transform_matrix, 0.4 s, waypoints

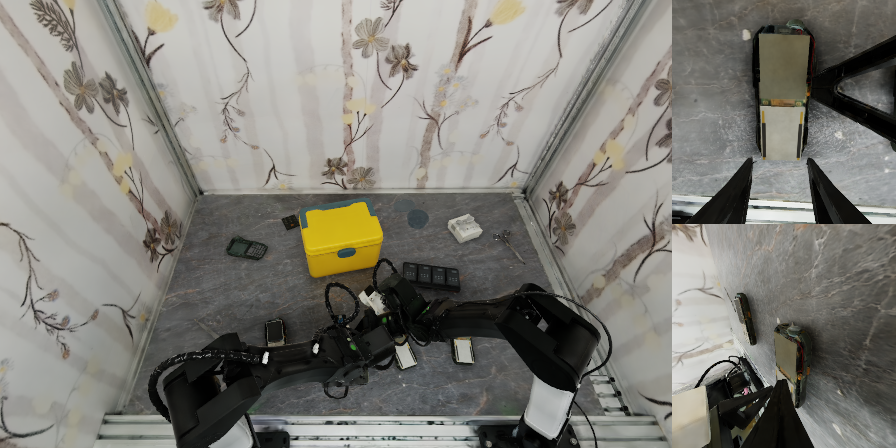R 231 57 47, -3 79 -62, 0 -62 -79, 0. L 152 84 37, 20 1 -98, 5 -100 0, 54. Camera -100 94 904, 63 0 -78, -2 -100 -2
right matrix: 0.999 -0.001 -0.034 0.231 0.027 -0.618 0.786 0.057 -0.022 -0.786 -0.618 0.047; gripper: 0.000
left matrix: 0.979 0.055 0.196 0.152 0.053 -0.998 0.014 0.084 0.197 -0.004 -0.980 0.037; gripper: 0.054

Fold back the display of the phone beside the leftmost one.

right matrix: 1.000 0.000 -0.025 0.236 0.020 -0.618 0.786 0.068 -0.015 -0.786 -0.618 0.032
left matrix: 0.977 0.060 0.204 0.154 0.060 -0.998 0.005 0.082 0.204 0.008 -0.979 0.031
